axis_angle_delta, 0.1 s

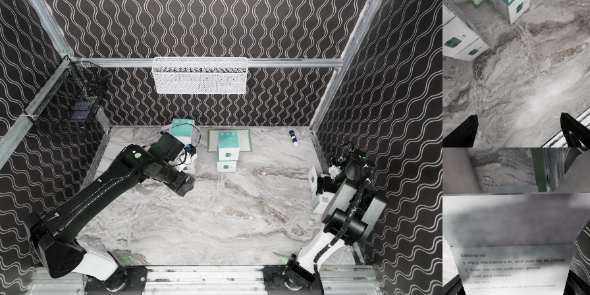R 288 -504 79, 7 -4 -100, -24 -97 2, 91. L 269 84 234, 32 -26 -91, -64 -77 0, 92. Camera -123 -47 895, 63 -1 -78, -1 -100 1

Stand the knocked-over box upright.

right position: 0.0 0.0 0.3; rotation: -0.46 -0.89 0.03 0.2; gripper: 8.6
left position: 0.0 0.0 0.0; gripper: 9.2
